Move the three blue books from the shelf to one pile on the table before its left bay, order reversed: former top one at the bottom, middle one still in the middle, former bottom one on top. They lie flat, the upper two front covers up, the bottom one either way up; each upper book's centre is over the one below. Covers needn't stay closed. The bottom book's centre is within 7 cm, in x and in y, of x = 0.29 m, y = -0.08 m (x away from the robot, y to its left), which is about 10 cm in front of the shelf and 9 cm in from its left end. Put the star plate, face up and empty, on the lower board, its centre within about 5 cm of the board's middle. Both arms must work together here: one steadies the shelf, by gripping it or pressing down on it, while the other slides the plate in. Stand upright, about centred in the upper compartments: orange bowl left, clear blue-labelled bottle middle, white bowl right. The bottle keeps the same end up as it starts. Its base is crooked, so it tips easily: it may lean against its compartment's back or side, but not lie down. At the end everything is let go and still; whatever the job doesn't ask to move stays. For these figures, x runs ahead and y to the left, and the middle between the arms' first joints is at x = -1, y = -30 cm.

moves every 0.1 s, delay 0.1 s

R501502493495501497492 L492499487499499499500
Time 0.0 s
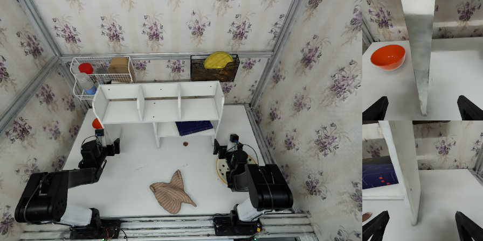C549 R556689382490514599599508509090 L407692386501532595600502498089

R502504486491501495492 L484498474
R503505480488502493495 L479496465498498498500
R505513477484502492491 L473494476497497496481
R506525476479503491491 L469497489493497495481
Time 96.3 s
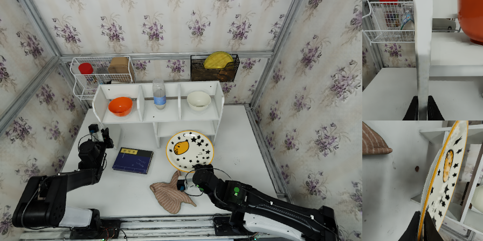C549 R518677339473551582483414549005 L407673389496505600600500504010

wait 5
R500501515
R499500530
R496500528
R488497530501496501496
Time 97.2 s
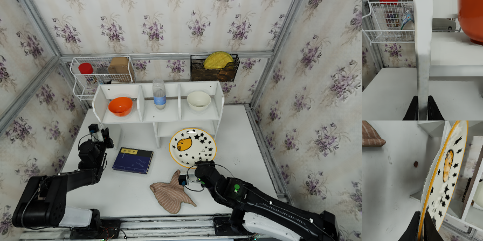C549 R522677344479552583485415550005 L407673389496505600600500504010

R482496532502493502496
R484492527503494504496
R485490532504494505496
R483491535504494505496
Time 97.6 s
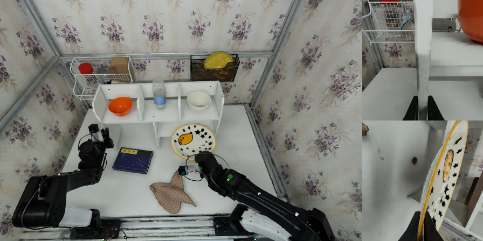C549 R522680353481555581483416552005 L407673389496505600600500504010

R482495542503494505496
R483498544503494504496
R480499541504493504496
R479499539504493505496
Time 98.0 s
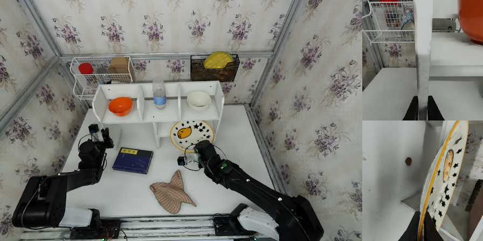C549 R521682366481556580483417554005 L407673389496505600600500504010

R479499537505494505496
R481499534505494505496
R483497527505495505496
R484498523504495505496
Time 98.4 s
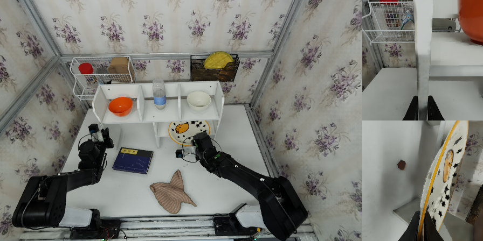C549 R518685376479557580482418554005 L407673389496505600600500504010

R486498520504496504496
R487499518503496504496
R488500514503496503496
R489500511502496503496
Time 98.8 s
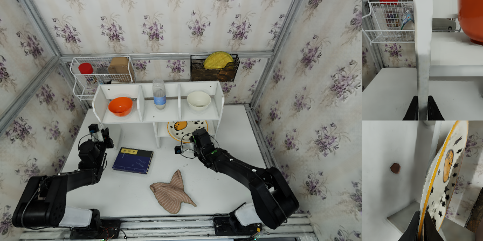C549 R516686382478556580483417553005 L407673389496505600600500504010

R490502509502496503496
R490503509501497503496
R491505509501497502496
R491506508500497502496
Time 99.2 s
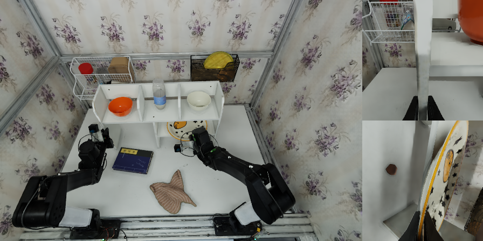C549 R516687384478555581483416552005 L407673389496505600600500504010

R492506505500497502496
R493505503499497501496
R494505501499496501496
R494505500499496501496
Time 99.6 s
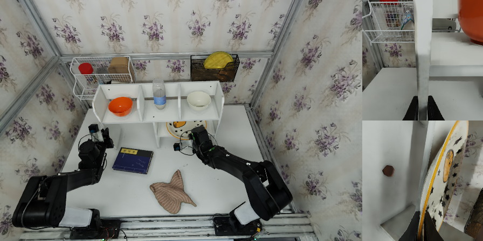C549 R515687386478554581483416552005 L407673389496505600600500504010

R494505500499497501524
R494505499499497501524
R494506499499497501518
R497510497497497500500
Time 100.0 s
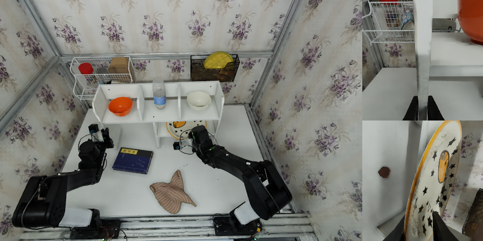C549 R514686387476552582484415550027 L407673389496505600600500504010

R499511496497498499500
R500509496497499499500
R502508496
R502508496
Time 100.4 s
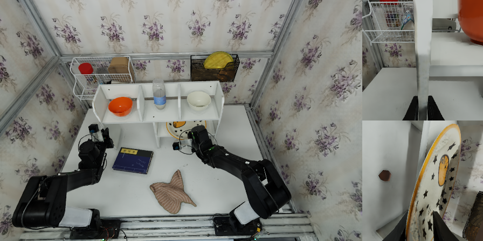C549 R513686387474553581484415550028 L407673389496505600600500504010

R503508496
R503507497
R502507497
R502505498
R502504498
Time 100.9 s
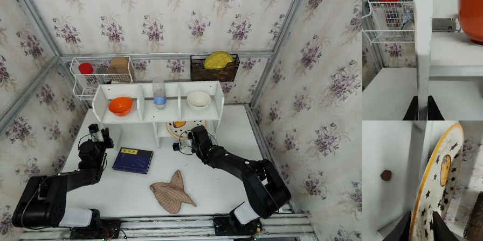C549 R513687387474553580484415551028 L407673389496505600600500504010

R501503498
R501502499
hold
hold
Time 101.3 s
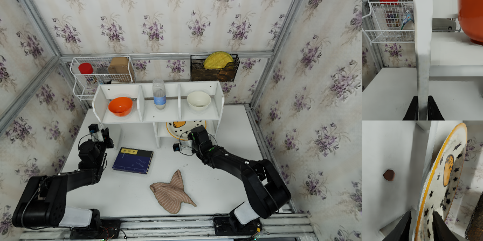C549 R513688386474554580483416552028 L407673389496505600600500504010

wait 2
R503493490 L500500500500500500531
R506486480 L500500500500500500531
R510478470 L502500500500502500523
R511470467 L507500500500505500500
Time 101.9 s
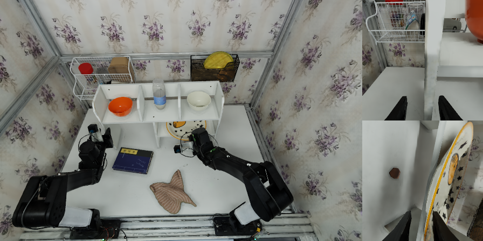C549 R514689384475556579482417553028 L405673389492505600600500508039

R509471464 L509499487500506500500
R509480463 L508499476500505500500
R510487466 L508500468500504500500
R509493475 L507504473498504500500
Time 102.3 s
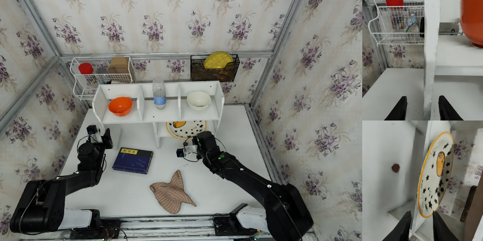C549 R517679374473553580483415550028 L405671387492503600600500508039

R506497486 L506510478496503500500
R503500493 L505514480494503500500
R501500496 L506516480494503500500
R500498497 L506515482495503500500
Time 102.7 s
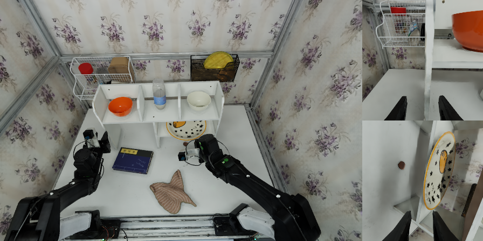C549 R520678368474555579483417552028 L405668379492500600600500508039

R499496498 L506515484495503500500
R499496498 L506516486494503500500
R499495499 L506514486495503500500
R500496500 L505514486495503500500
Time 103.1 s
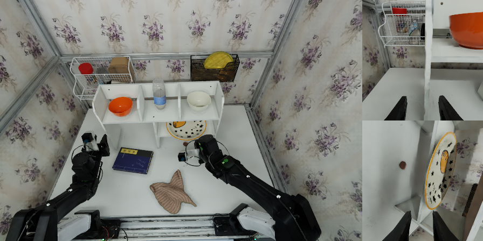C549 R519678368475555579483417552028 L406668375493500600600500507039

L505516487494503500500
L505516490494503500500
L505516494494503500500
L505518495494503500500
